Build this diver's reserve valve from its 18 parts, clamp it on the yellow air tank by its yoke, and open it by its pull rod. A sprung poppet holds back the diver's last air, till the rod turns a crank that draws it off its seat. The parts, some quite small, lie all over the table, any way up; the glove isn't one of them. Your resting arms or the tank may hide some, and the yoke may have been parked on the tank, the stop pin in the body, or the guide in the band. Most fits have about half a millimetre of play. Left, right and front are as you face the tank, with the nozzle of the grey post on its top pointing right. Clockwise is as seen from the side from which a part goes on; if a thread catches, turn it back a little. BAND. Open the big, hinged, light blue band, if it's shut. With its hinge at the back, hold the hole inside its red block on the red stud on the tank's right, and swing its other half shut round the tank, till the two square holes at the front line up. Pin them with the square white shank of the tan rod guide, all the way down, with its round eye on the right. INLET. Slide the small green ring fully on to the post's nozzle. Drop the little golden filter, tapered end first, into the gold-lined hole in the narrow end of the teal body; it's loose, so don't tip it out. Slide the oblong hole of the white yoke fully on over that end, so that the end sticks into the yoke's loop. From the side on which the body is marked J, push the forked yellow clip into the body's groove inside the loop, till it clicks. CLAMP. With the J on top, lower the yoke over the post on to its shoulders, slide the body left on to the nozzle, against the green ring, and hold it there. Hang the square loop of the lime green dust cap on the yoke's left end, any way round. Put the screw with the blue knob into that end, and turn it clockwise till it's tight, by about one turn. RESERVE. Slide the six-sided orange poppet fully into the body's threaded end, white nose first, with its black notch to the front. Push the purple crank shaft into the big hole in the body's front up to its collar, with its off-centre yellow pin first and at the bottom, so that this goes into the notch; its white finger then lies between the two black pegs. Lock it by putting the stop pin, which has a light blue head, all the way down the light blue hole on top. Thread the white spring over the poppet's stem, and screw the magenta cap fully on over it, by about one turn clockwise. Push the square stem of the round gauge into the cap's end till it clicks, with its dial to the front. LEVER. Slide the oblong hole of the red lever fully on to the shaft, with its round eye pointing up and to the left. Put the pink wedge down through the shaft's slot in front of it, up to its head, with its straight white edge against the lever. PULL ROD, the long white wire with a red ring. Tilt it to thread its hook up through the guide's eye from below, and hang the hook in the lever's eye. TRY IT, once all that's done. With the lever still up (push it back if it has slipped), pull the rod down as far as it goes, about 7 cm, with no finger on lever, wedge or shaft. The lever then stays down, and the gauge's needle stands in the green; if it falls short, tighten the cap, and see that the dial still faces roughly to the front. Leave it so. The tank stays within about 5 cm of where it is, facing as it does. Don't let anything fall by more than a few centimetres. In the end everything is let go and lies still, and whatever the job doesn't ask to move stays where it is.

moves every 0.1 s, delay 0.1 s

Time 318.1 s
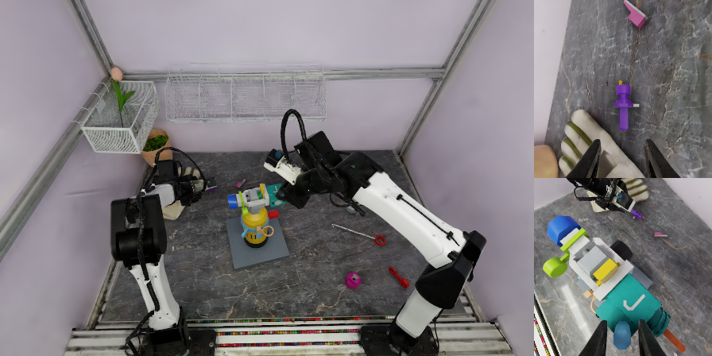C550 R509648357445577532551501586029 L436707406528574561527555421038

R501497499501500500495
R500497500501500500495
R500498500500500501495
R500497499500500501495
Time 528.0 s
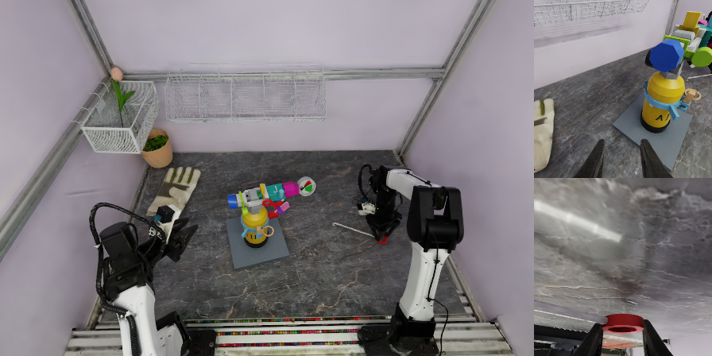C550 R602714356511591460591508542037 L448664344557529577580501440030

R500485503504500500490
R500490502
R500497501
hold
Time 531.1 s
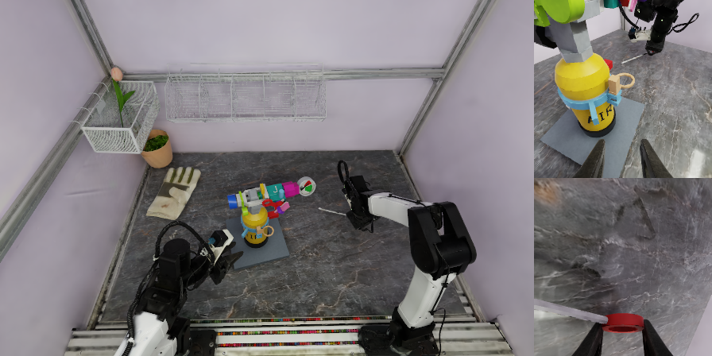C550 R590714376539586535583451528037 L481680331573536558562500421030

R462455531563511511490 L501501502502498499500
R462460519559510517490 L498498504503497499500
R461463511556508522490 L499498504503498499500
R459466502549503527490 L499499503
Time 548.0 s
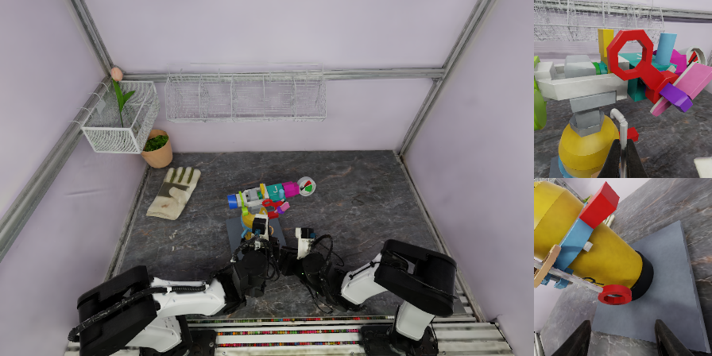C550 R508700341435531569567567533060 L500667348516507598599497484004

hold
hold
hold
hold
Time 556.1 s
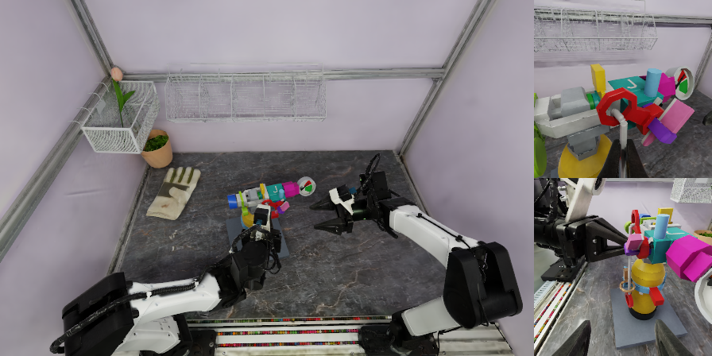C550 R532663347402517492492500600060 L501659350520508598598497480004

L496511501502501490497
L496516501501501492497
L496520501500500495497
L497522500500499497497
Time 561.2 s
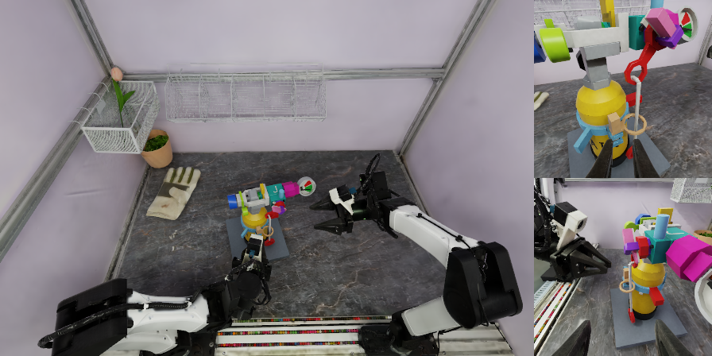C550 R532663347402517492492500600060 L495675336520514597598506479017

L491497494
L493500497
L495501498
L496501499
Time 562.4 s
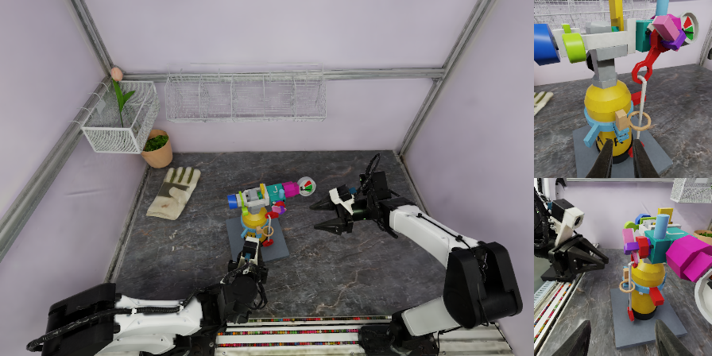C550 R532663347402517492492500600060 L492674334519514597598506480017

hold
hold
hold
hold
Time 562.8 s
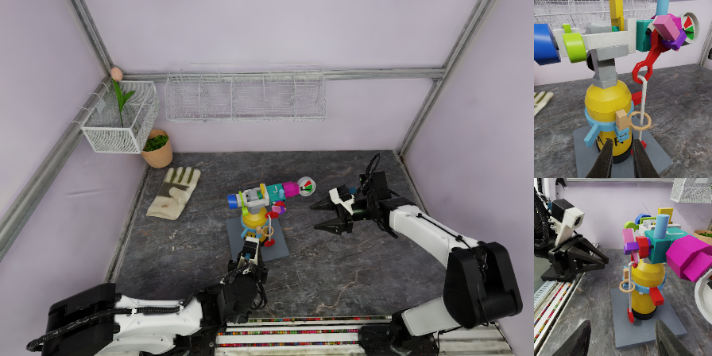C550 R532663347402517492492500600060 L492674334519514597598506480017

hold
hold
hold
hold
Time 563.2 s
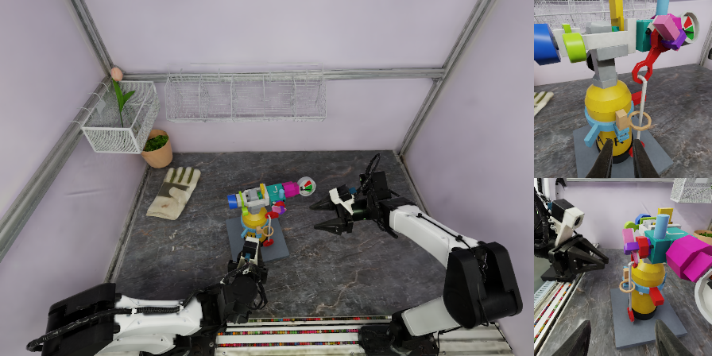C550 R532663347402517492492500600060 L492674334519514597598506480017

hold
hold
hold
hold
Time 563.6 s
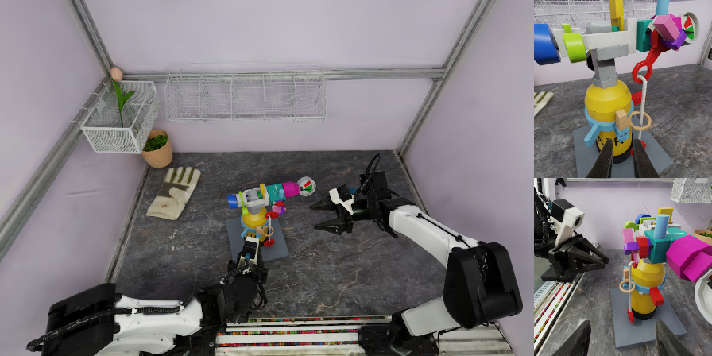C550 R532663347402517492492500600060 L492674334519514597598506480017

hold
hold
hold
hold
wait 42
done
